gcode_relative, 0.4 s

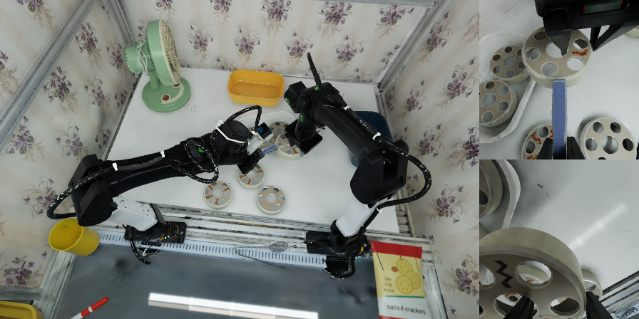R 270 -157 155, -1 -1 -100, -72 -70 1, 40. L 219 -29 192, 43 -65 -63, -84 -55 0, 10. Camera -196 8 894, 49 3 -87, 7 -100 0

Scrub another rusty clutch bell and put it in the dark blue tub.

T1 G91 G1 X0.2 Y-0.5 Z0.0 A-0.1 B0.0 C0.0 S0.0
T2 G91 G1 X2.8 Y-45.7 Z-0.9 A0.9 B0.6 C-3.1 S0.0
